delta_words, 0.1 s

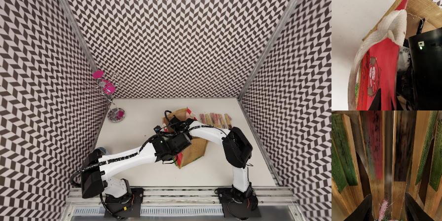R 93 821 401, -2 99 13, 93 -3 37, 46. L 26 679 351, 10 71 69, 74 -52 42, 12. Camera 872, -1 77 64, 100 1 0

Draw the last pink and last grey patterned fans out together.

R left 1 up 16 near 3 ccw 2 tipleft 2 open 21 L right 0 close 12
